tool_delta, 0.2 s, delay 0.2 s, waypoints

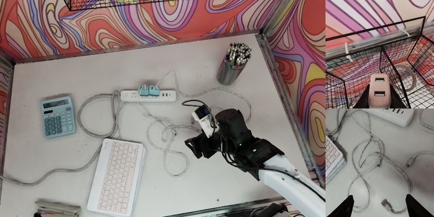R 110 688 156, -52 79 32, 78 28 56, 78. L -542 417 201, -88 41 24, 26 1 96, 26. Camera 792, 0 94 35, 100 0 0

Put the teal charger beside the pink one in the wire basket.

R554510521485486580501 L472494560498490500474
